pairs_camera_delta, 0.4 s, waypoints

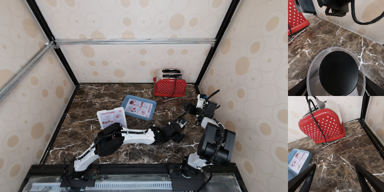R 332 70 899, -17 -32 93, 93 25 26, 93. L 226 221 825, 64 -1 76, 62 60 -51, 78. Camera 861, 1 -65 -76

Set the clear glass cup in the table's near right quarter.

R: position x=+0 y=-1 z=+0 rotation rx=-0.2 ry=-0.1 rz=+0.2 | L: position x=-1 y=+23 z=+28 rotation rx=-0.2 ry=-0.9 rz=+0.7 grip=-41
